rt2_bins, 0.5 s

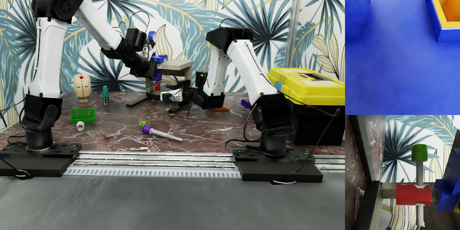R 477 -11 76, 60 80 0, 0 0 100, 24. L 459 53 143, 81 -34 -48, -39 -92 -1, 26. Camera -658 -73 354, 95 4 -32, 4 -100 0

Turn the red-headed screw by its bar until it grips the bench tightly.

0 106 147 122 131 130 75 191 128 128 128 128 128 128 255
